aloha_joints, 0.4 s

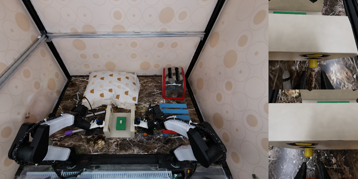R joints 28 76 29 -19 -36 -53, 180 -98 59, 2 69 -73, 100 -3 0, 24. L joints -8 79 31 -37 44 80, 176 160 54, -4 -70 -72, -100 2 3, 25. Camera -151 -56 866, 64 -1 -76, -1 -100 0
[-0.148, 1.378, 0.538, -0.637, 0.765, 1.394, 0.26, 0.482, 1.331, 0.512, -0.328, -0.636, -0.927, 0.25]

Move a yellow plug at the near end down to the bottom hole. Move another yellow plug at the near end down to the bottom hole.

[-0.137, 1.421, 0.578, -0.628, 0.767, 1.409, 0.25, 0.458, 1.376, 0.541, -0.335, -0.668, -0.953, 0.25]
